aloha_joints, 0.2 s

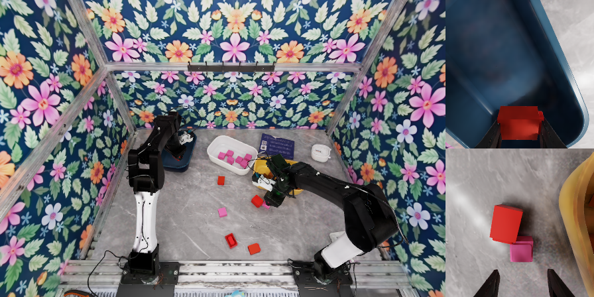R joints 28 90 57 -46 -5 -27, 266 -156 65, 12 16 -98, 82 -57 1, 52. L joints -3 135 124 -72 -1 36, 488 271 79, 11 1 -99, -64 -76 -8, 42. Camera -152 50 875, 65 0 -76, 0 -100 0
[-0.059, 2.355, 2.165, -1.251, -0.010, 0.624, 0.44, 0.482, 1.564, 0.996, -0.797, -0.091, -0.478, 0.54]

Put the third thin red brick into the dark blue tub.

[-0.050, 2.376, 2.111, -1.156, 0.012, 0.602, 0.00, 0.482, 1.564, 0.996, -0.797, -0.091, -0.478, 0.54]
